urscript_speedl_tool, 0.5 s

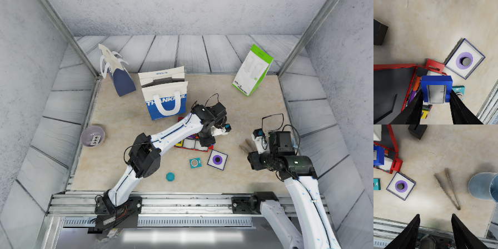R 293 711 183, -5 94 34, 98 -3 21, 56. L 95 775 278, 18 98 -8, 23 -12 -97, 44. Camera 850, 0 90 43, 100 0 0

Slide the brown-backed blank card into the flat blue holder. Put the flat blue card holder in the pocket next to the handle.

speedl(in_tool([0.000, 0.000, 0.000, 0.00, -0.01, -0.01]), a=5) # right
rq_move(96) # right
speedl(in_tool([-0.024, 0.001, 0.049, 0.06, -0.14, 0.46]), a=5) # left
rq_move(255) # left
